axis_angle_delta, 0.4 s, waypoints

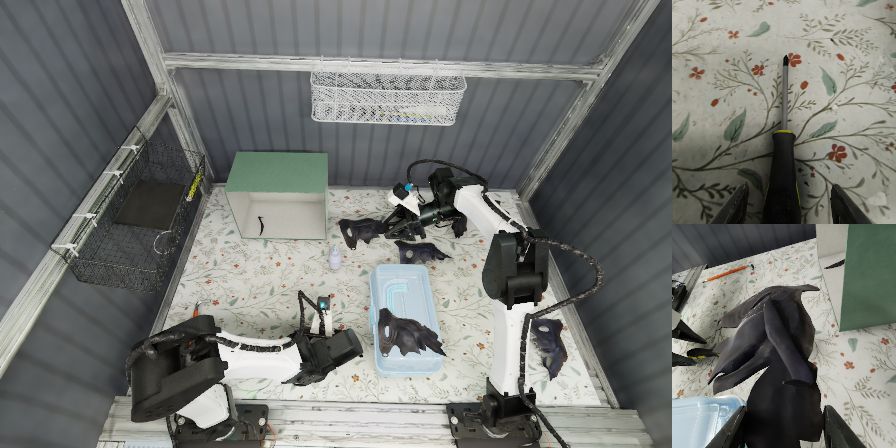R 432 -96 170, -7 88 -47, 97 -5 -24, 46. L 197 79 32, 66 -9 -74, -10 -99 2, 50. Camera -114 58 877, 62 -1 -78, -1 -100 1

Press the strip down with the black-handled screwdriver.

right position: 0.0 0.0 0.0; rotation: -0.98 0.15 -0.11 0.1; gripper: 3.5
left position: -0.2 0.3 -1.3; rotation: 0.65 0.62 -0.44 2.3; gripper: 4.1
